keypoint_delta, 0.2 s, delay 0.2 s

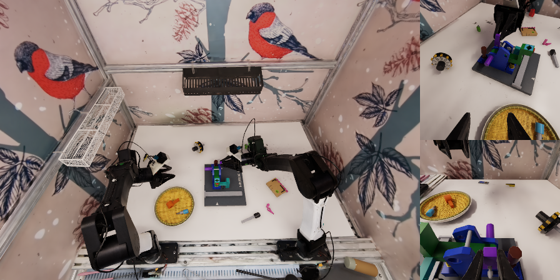R 51 762 481, -96 28 -1, -1 1 100, 13. L -182 697 395, 77 51 38, 45 -1 -89, 40. Camera 883, -1 77 64, 100 1 0

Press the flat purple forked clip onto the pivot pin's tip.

R497508501502503508502502493 L500500500502500496498500504
